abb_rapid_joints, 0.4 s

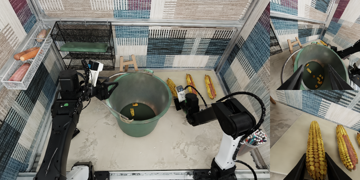R joints 16 109 39 46 8 -13, 454 -201 48, 89 11 -43, 24 -94 24, 47. L joints 1 61 64 -22 49 1, 315 183 354, 63 -74 -24, -69 -67 26, 59. Camera -147 94 885, 62 -2 -79, -2 -100 1
T_ROB_R: MoveAbsJ [16.0,109.4,39.1,45.5,7.7,-12.8], vmax, fine, tool0;
T_ROB_R: g_MoveTo 47.0;
T_ROB_L: MoveAbsJ [0.9,61.1,63.6,-22.4,48.6,0.5], vmax, fine, tool0;
T_ROB_L: g_MoveTo 59.1;

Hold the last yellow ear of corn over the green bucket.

T_ROB_R: MoveAbsJ [16.0,104.1,40.6,41.5,7.7,-13.0], vmax, fine, tool0;
T_ROB_R: g_MoveTo 2.6;
T_ROB_L: g_MoveTo 59.2;
